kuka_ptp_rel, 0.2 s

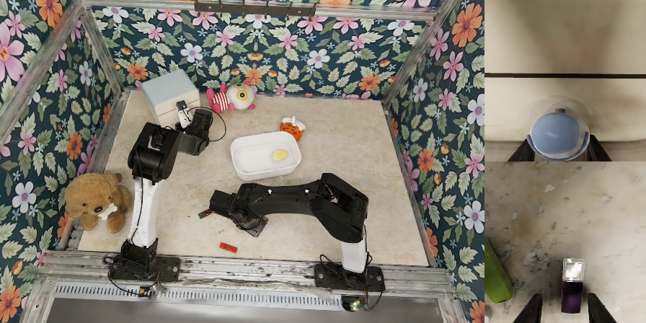R joints 70 111 73 -53 14 104, 153 -7 20, 20 -13 -97, -55 -83 0, 39. L joints -16 129 74 19 -43 -28, 547 267 39, 76 49 -43, 54 -84 0, 45. Camera -197 30 944, 54 0 -84, 4 -100 2

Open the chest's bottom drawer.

R: PTP_REL {A1 0.05, A2 0.01, A3 -0.10, A4 -0.04, A5 0.00, A6 0.06}
R: GRIP(37.7)
L: GRIP(45.8)
